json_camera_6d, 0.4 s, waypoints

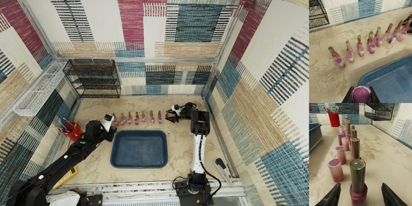R 105 96 1076, -98 -1 20, 14 -74 66, 66. L -254 160 839, 32 -17 93, 91 33 -26, 23. Camera 911, 2 -66 -75
{"right": {"position": [0.105, 0.096, 1.076], "rotation": [-0.141, -0.671, -0.728, 0.137, -0.741, 0.657], "gripper": 0.066}, "left": {"position": [-0.254, 0.160, 0.839], "rotation": [0.261, -0.929, -0.263, 0.910, 0.328, -0.256], "gripper": 0.023}}

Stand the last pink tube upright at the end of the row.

{"right": {"position": [0.137, 0.061, 1.014], "rotation": [-0.157, -0.664, -0.731, 0.147, -0.748, 0.647], "gripper": 0.067}, "left": {"position": [-0.158, 0.136, 0.864], "rotation": [0.208, -0.911, -0.356, 0.913, 0.312, -0.264], "gripper": 0.000}}
